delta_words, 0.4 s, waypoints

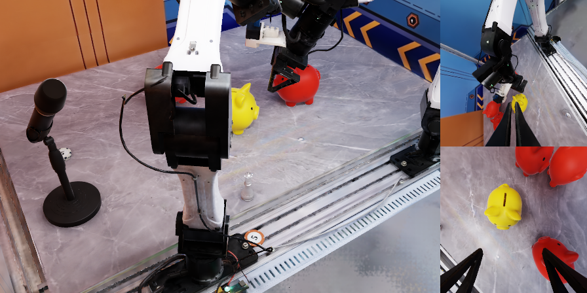R 124 562 892, -44 89 15, 16 -8 98, 94. L 93 337 753, 60 60 53, 21 52 -83, 7. Camera 712, 0 66 75, 100 0 0

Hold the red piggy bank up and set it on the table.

R right 60 up 9 away 24 tipaway 8 ccw 8 tipright 9 open 1 L open 2
